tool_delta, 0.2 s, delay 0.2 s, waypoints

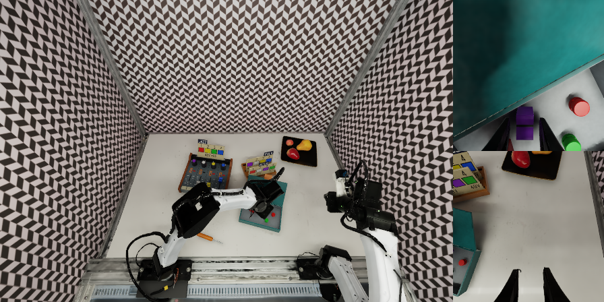R 402 692 341, 0 76 65, 100 0 1, 24. L 159 851 362, 24 94 24, 70 0 -71, 30. Camera 879, 0 77 64, 100 0 0

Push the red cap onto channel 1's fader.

R501500500499500500501 L497494459496496537501
